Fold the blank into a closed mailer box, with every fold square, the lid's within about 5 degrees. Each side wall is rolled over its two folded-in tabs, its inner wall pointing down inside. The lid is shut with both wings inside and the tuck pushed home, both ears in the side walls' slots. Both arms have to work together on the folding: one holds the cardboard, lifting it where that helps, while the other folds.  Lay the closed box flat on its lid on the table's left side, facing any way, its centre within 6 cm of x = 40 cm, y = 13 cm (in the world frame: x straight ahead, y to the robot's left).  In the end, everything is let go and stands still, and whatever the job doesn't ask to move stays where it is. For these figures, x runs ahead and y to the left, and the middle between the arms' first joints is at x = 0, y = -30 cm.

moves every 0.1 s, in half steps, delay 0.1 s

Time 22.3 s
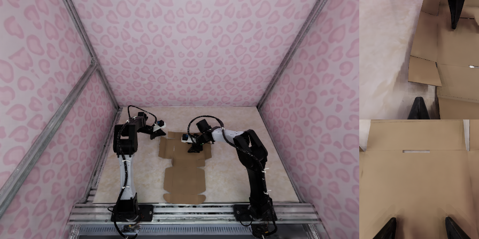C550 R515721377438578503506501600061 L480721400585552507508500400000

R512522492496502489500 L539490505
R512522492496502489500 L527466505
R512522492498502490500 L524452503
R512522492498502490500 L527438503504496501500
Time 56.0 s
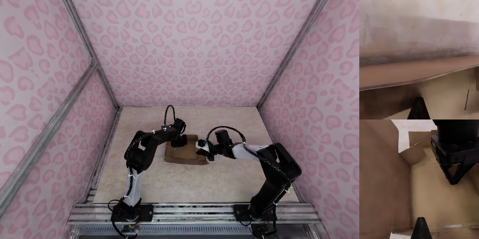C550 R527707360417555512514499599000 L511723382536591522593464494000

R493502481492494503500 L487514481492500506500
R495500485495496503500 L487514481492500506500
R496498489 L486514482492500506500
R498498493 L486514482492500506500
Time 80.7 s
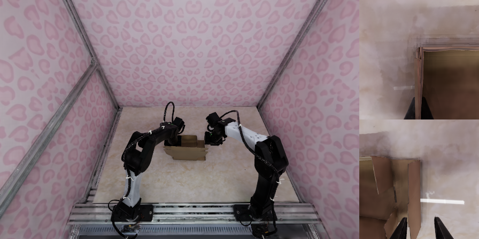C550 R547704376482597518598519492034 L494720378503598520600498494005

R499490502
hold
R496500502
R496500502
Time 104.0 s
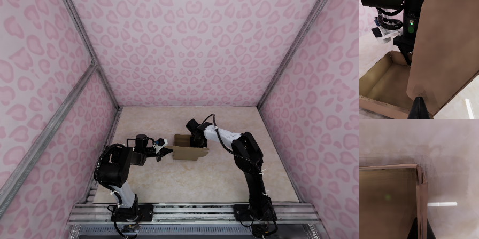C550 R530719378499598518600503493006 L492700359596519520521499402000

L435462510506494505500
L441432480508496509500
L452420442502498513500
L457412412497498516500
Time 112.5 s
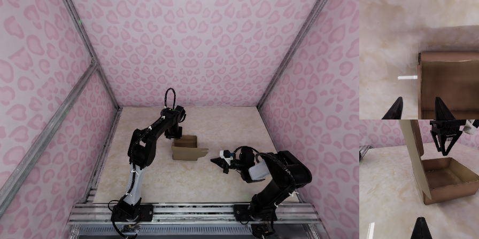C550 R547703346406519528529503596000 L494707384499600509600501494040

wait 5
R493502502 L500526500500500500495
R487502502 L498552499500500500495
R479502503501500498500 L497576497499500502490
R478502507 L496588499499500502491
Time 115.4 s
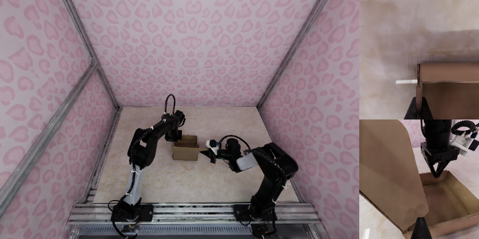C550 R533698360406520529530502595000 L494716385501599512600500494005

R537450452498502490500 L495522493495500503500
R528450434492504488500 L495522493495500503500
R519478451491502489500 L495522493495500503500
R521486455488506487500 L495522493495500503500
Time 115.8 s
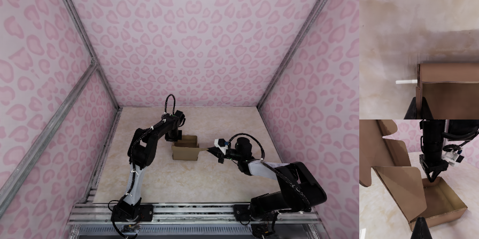C550 R540683353408520533533497594000 L494717385501599512600500494005

R524492455482510484500 L495522493495500503500
R529476449486512485500 L495522493495500503500
R523478459491508486500 L495522493495500503500
R512490468486506488500 L495522493495500503500
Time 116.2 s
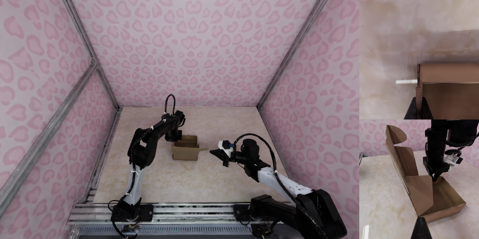C550 R543678347410524536536498593000 L494717385501599512600500494005

R503494479486506488500 L495522493495500503500
R498476485494504492500 L495520493495500503500
R498464490500504494500 L495520493495500503500
R500468497501504496500 L495520493495500503500
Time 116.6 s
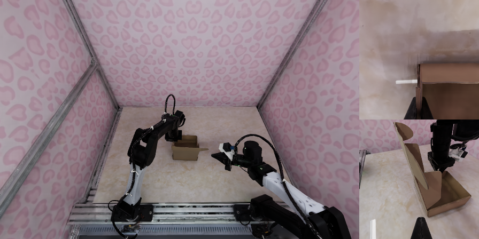C550 R543677342411530535537502593000 L494717385501599512600500494005

R500472497 L495520493495500503500
R498474499 L495520493495500503500
R498470499 L495520493495500503500
R497466500503504500500 L495520493495500503500
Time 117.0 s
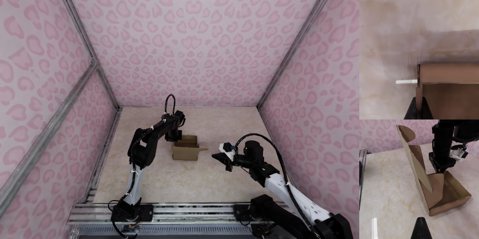C550 R543675340412532535538502593000 L494717385501599512600500494005

R497466500 L495520493495500503500
R497472503 L495520493495500503500
R499478507 L495520493495500503500
R499480510 L495520493495500503500
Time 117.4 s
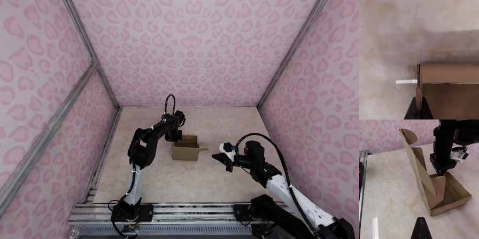C550 R543673339412533535538503592000 L494717385501599512600500494005

R499478510 L495520493495500503500
R499478510 L495520493495500503500
R498480509 L495520493495500503500
R499490504 L495520493495500503500
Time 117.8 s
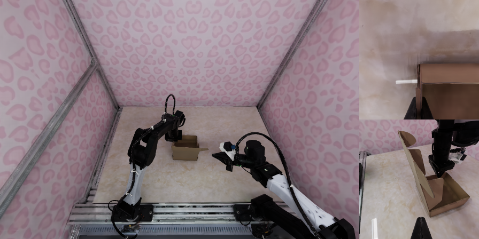C550 R543671339413532537539502592000 L494717385501599512600500494005

R499496502 L495520493495500503500
L495520493495500503500
L495520493495500503500
L495520493495500503500
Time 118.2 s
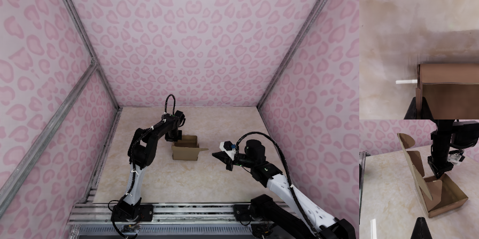C550 R543671340413532537539501592000 L494717385501599512600500494005

L495520493495500503500
L495520493495500503500
R474490512 L495520493495500503500
R452480522499500502500 L495518493495500503500
R456480523 L495520493495500503500
R477484538502506501500 L495520493495500503500
R496494547500508500500 L495520493495500503500
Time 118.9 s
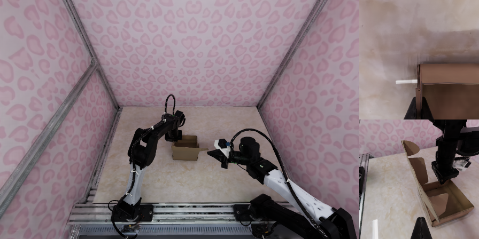C550 R536669342412533535538503593000 L494717385501599512600500494005

R498488538502506501500 L495518493495500503500
R494488537 L495518493495500503500
R492492533 L495518493495500503500
R489494533 L495518493495500503500
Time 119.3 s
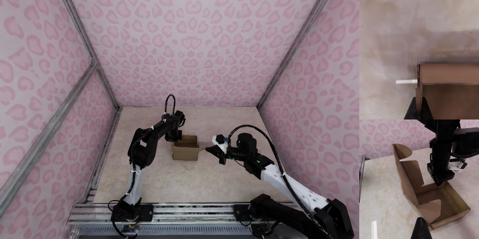C550 R534668347412533535538503592000 L494717385501599512600500494005

R494496524 L495518493495500503500
R494496519 L495518493495500503500
R491496516 L495518493495500503500
R487496518 L495520493495500503500
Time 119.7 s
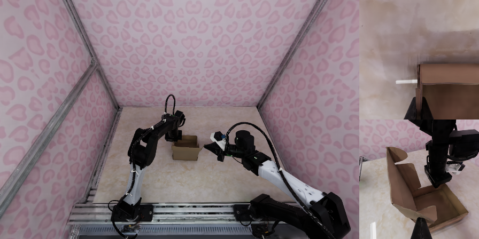C550 R533667349413533536539503592000 L494717385501599512600500494005

R485498517 L495518493495500503500
R484496515 L495518493495500503500
R488498514 L495518493495500503500
R494498510 L495518493495500503500
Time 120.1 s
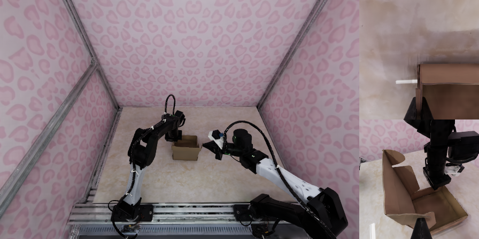C550 R531667351413533536539503592000 L494717385501599512600500494005

R496498507 L495518493495500503500
R498500506 L495518493495500503500
R498500506 L495518493495500503500
R499500504 L495518493495500503500
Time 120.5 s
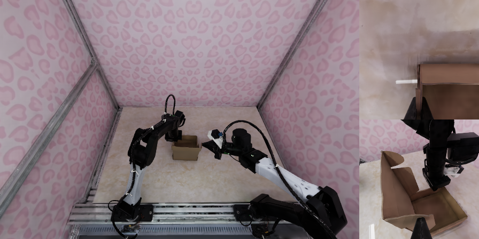C550 R531667352413533537540503592000 L494717385501599512600500494005

L495518493495500503500
L495518493495500503500
L495518493495500503500
L495518493495500503500
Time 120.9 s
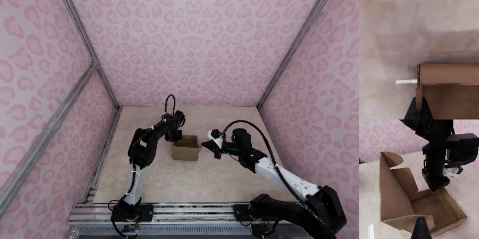C550 R530667352413532537540502592000 L494717385501599512600500494005

L495518493495500503500
L495518493495500503500
L495518493495500503500
L495518493495500503500
R547500498 L495510496497500500500
R591502497 L494500500500500500500
R606518516500492497500 L494478510520498499500
R588538521498478493500 L494454522538498499500
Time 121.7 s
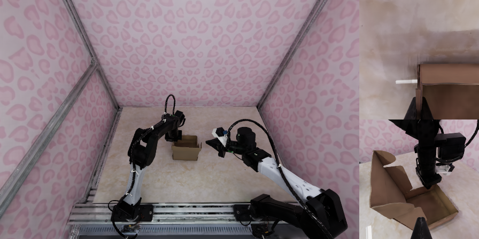C550 R542665357415531543546501589000 L494717385501599513600499494005

R552568541491462489500 L493438529554498499500
R533576556491456489500 L497420540567498500500
R528574565495452490500 L502406549576496498500
R527572563497454492500 L511392555582498495500
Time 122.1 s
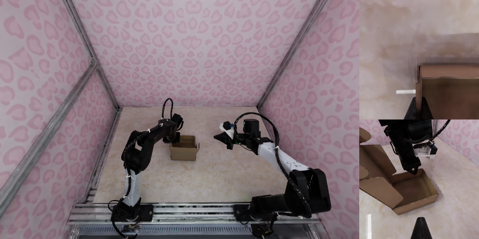C550 R550677372413540530534503594000 L490716384499595530600502495005

R504562568498460493500 L518384561589498493500
R479556567495468496500 L520382563590496491500
R461552569493474496500 L521382561593496491500
R452550575491478495500 L519380560593496491500
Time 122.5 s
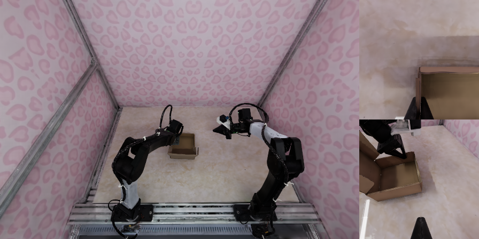C550 R551686390413545518520499598000 L490712386499582557600504496005

R454554582490482494500 L519382557594496490500
R460560585488484492500 L518384553596496488500
R477550544485490492500 L517386547596496488500
R492538503483494495500 L517384541596496488500
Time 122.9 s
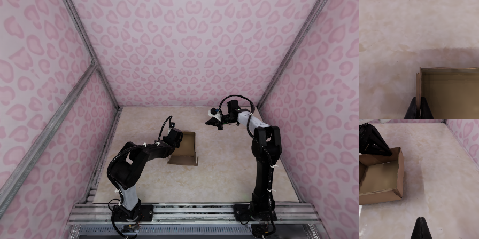C550 R543693409413547513513495599000 L491710388501560580600505495006

R502522470481496497500 L517388539597494489500
R503512473487496499500 L515404534596494488500
R501510477489496501500 L513414525574494488500
R500510479490496499500 L510412516555496489500
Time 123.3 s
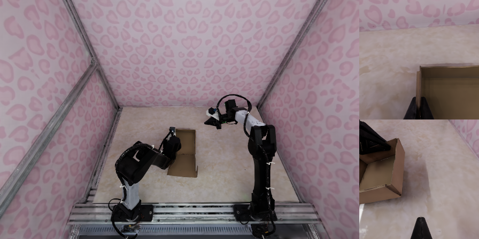C550 R543695407413549511512499599000 L492706391501528596600505497006

R499508483492498501500 L509420511535496491500
R499506489493498502500 L509428508526498491500
R499504492 L510438506521498492500
R500502494 L512444505518500492500
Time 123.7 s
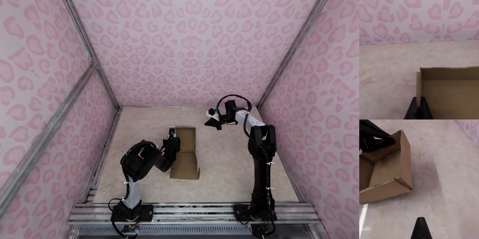C550 R543695405414550508511502599000 L491702392500519598600505499005

L510452504515500492500
L509460505512500492500
L506466505508500494500
L505472504505500494500
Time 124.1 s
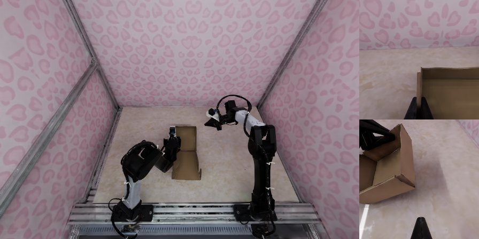C550 R543695405414550508511503599000 L492699392500515599600503500005

L505478504504500495500
L505486504
L503498503
hold
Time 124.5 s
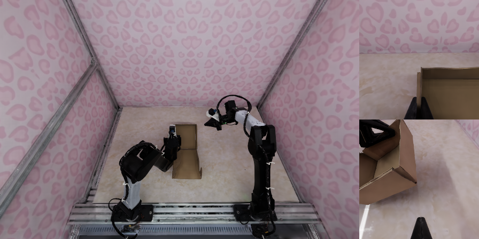C550 R543695405413549507510503599000 L493696393500512599600501500005

L500506500
L501506498
L500506500
L500504500
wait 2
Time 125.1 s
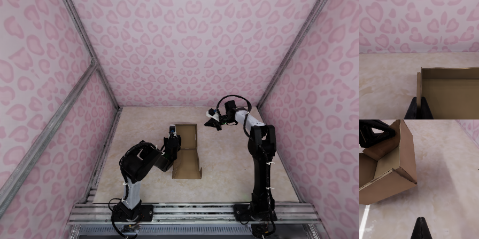C550 R543695405413549507510504599000 L493696393500513599600502500005

hold
hold
hold
L501500520504500498500
L501500538508500499500
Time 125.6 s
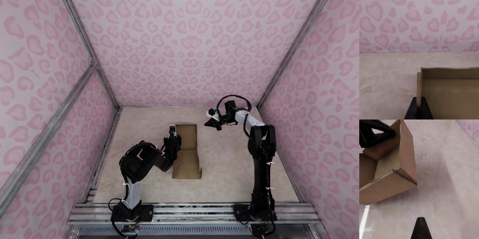C550 R543695405413549507510503599000 L493696393500513599600501500005

L502502555510502501500
L497516558510502504500
L496522541506502505500
L499520534506504505500
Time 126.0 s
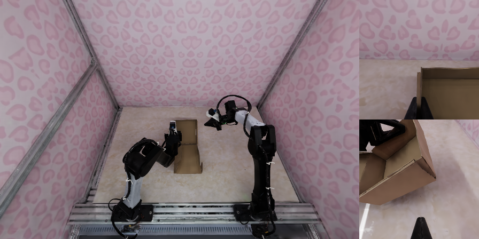C550 R543695405413549507510503599000 L493694401499508600600499501005

L503516530505504504500
L504516532505504504500
L499518526503504505500
L500526518500504506500
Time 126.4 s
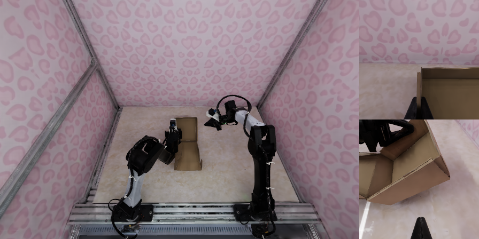C550 R543695405413549507510503599000 L494694405499504600600499501005

L498532514499504507500
L499532513498502506500
L497534513498502506500
L497536513
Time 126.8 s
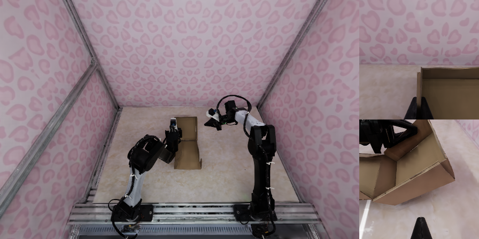C550 R543695405413549507510503599000 L494695407500504600600499500005

L497534513
L495532509499502504500
L496526505
L496522505
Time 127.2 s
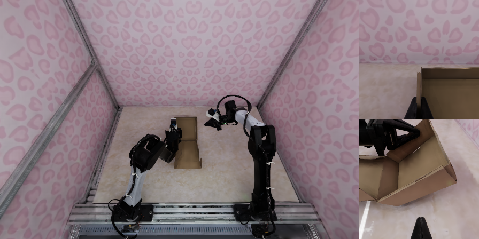C550 R543695405413549507510503599000 L494696408499504600600499501005

L496524505
L497524503498504506500
L497522503498502506500
L499512502
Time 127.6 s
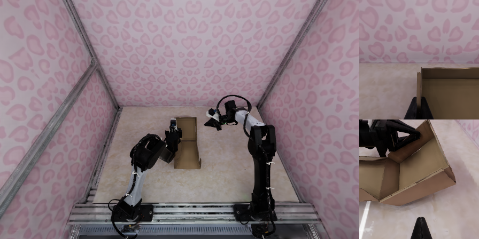C550 R543695405413549507510503599000 L494699409500505600600500500005

L500504500
hold
L500502500500500500505
L498504499500500500505
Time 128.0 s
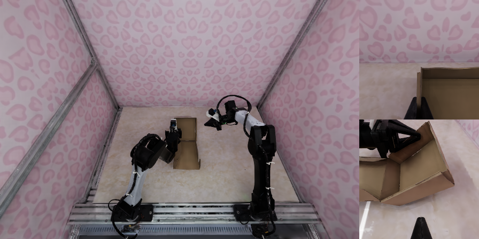C550 R543695405413549507510503599000 L494699409501504600600501499007

L498504499
L498506499
L498510499
L498510499
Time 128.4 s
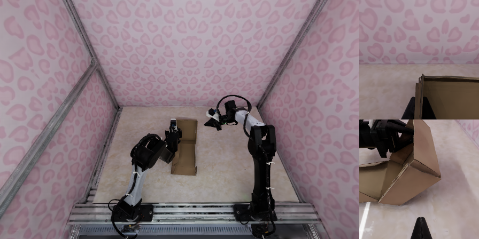C550 R543695405413549507510503599000 L494698409501503600600500499010

L498508499496500502508
L498506499496500502508
L498504499497500500505
hold
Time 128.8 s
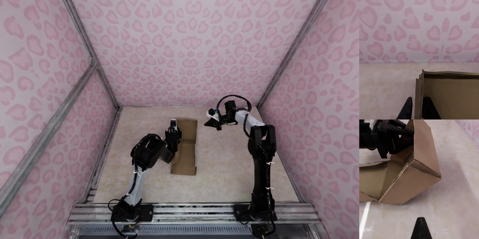C550 R543695405413549507510503599000 L494699409501504600600501499017

hold
hold
L498498499500500500508
L500498500500500500508
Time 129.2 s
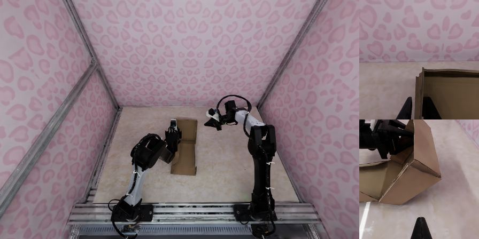C550 R543695405413549507510503599000 L494700409501504600600501499020

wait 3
L500496500
L499492489
L500488476497500500500
L499482467494500500500
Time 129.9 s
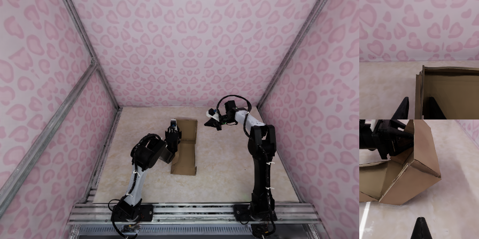C550 R543695405413549507510503599000 L493701408501507600600503499025

L502468464497500497500
L506460463497500495500
L509466457493498496500
L505470449487498497500
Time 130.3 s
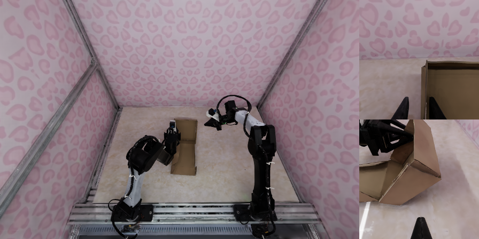C550 R543695405413549507510503599000 L493698402502510599600502498025

L502472449484496500500
L498478453484496500500
L496490468487494499500
L497500470486494501500
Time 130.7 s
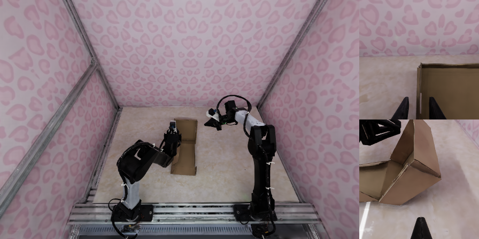C550 R543695405413549507510503599000 L494692396503515599600501497025

L495504472487496502500
L498496472489496501500
L497488473493496499500
L500486476493496499500
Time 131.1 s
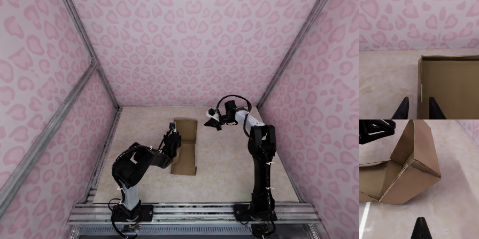C550 R543695405413549507510503599000 L493693393502521598600501498025

L498490475494496500500
L498492475494496500500
L496494480
L496494486
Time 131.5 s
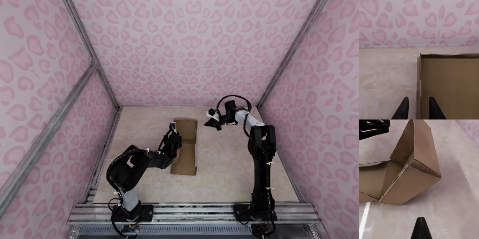C550 R543695405413549507510503599000 L494692390502525597600501497025

L497492492
L498492493
L498490493
L498488493
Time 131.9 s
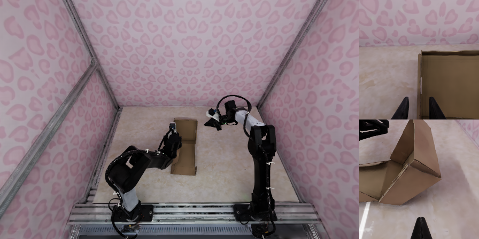C550 R543695405413549507510503599000 L493692390502526597600502498025

L500490494
L500492497
hold
hold
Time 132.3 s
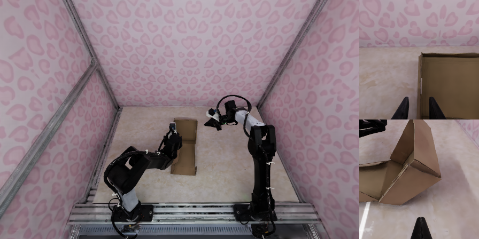C550 R543695405413549507510503599000 L493691389500525597600501499025

hold
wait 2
R500496470504498495500 L505500473492502501508
R496492441507498492500 L509502444483502501508
R495480418511496488500 L513502421477504501500
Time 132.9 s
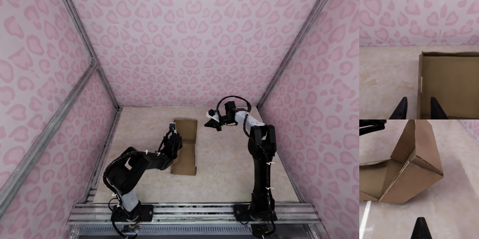C550 R544700400414550505510508599000 L494690386501527596600501498033

R489446421522494487500 L510508416472502502508
R487432430532494488500 L503524415469500505508
R491442428529494488500 L499534414465498509500
R494456425526494486500 L496538411464498511508
